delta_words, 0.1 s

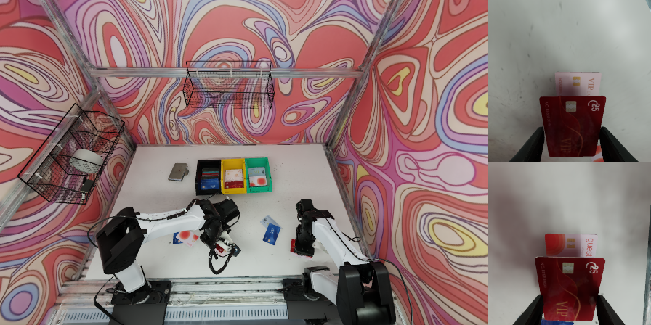R 229 865 275, 0 100 -1, -26 -1 -97, 53. L -104 854 297, 3 100 2, -63 3 -77, 53. Camera 908, 0 77 63, 100 0 0

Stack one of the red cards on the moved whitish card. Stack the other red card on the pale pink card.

R right 6 down 15 near 3 tipaway 0 close 3 L left 1 down 25 near 8 tipnear 1 tipleft 2 close 3
